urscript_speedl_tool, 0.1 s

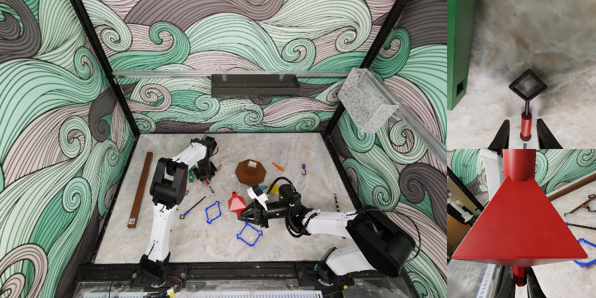R 67 721 299, -98 13 -14, -6 48 87, 12. L -81 857 536, 2 100 -4, 87 0 49, 32. Camera 876, 0 76 65, 100 -1 0

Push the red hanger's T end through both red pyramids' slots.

speedl(in_tool([0.000, 0.000, 0.000, 0.00, 0.00, 0.00]), a=5) # right
rq_move(255) # right
speedl(in_tool([-0.002, -0.001, -0.006, 0.00, 0.00, 0.00]), a=5) # left
rq_move(168) # left
